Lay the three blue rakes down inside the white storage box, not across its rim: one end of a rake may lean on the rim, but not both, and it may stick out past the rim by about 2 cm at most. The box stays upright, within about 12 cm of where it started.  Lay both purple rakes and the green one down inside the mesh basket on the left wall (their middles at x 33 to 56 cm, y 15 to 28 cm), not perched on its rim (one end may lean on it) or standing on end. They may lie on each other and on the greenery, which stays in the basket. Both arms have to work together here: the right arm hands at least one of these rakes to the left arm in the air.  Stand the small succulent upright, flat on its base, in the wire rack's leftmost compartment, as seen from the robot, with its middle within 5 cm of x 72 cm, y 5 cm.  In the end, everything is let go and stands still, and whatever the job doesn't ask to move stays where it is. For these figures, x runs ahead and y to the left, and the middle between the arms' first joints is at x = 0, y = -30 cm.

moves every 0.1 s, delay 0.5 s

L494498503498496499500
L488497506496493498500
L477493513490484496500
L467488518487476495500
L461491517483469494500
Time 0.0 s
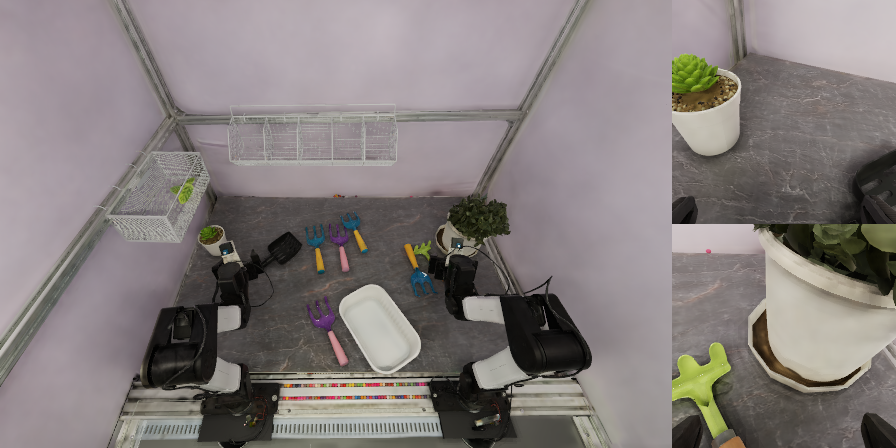C551 R598694380528540587596486475091 L418687377475529592596493528092

L459502511478466493500
L461520504476469493500
L464528499477473493500
L471529495483481496500
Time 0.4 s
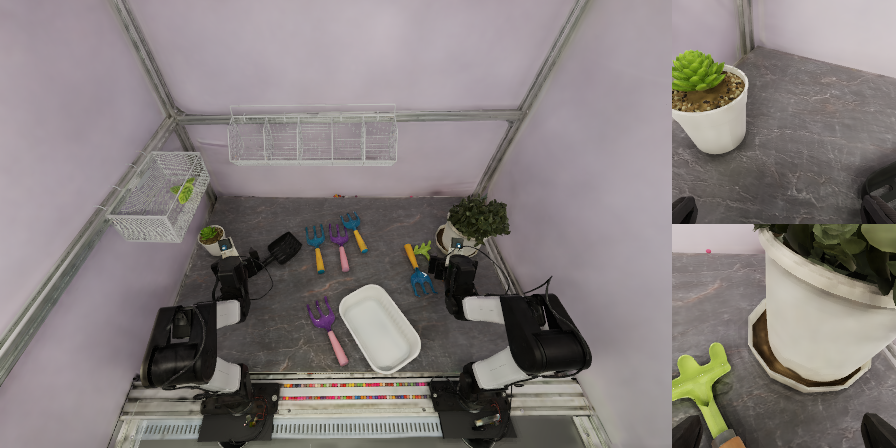C551 R598694380528540587596486475091 L413684382467535588592493538092

L477524495489487498500
L484514494494492500500
L489504497497495501500
L493496499500496501500
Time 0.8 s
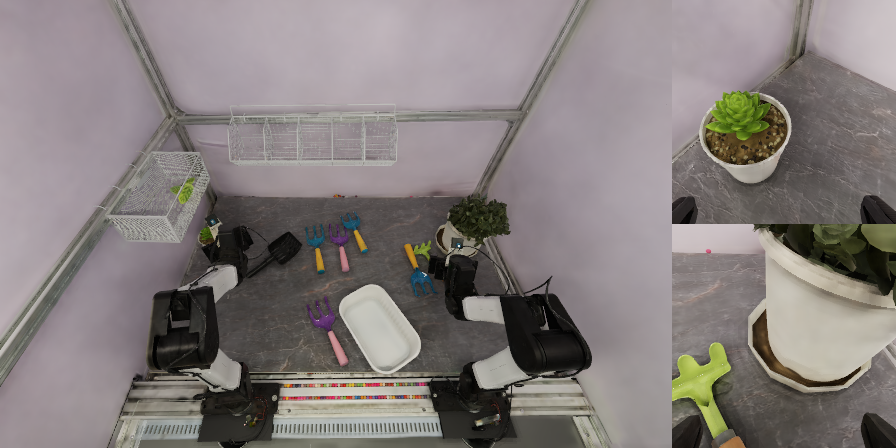C551 R598694380528540587596486475091 L403682390448550570578494562092

L493494500501496501500
L493495500501496501500
L493495500500496501500
L494496500500497501500
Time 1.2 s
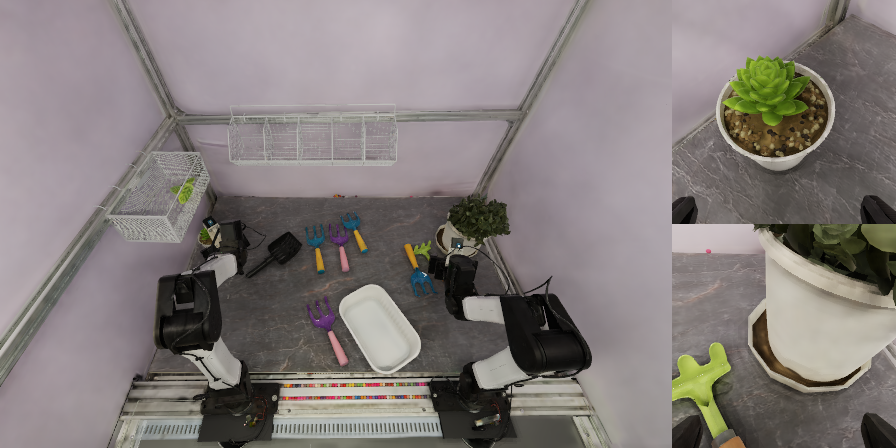C551 R598694380528540587596486475091 L399689389444558560573499568092

L496498500
L498502499
L500503499
hold
